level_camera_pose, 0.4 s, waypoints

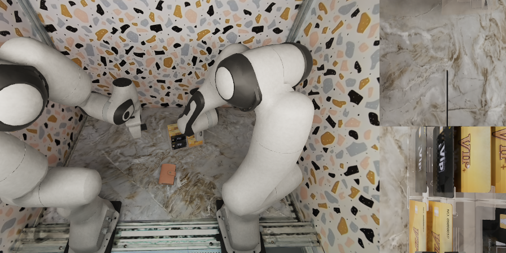R 39 762 619, -2 100 7, -27 -7 96, 5. L -250 690 580, -2 100 7, 28 7 -96, 1. Camera 868, 2 76 65, 100 -2 0
R510690405498600507473493596005 L438672395498600507528507404001

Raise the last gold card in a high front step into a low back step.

R511696404498600508472491596008 L438673395498600507528507404000
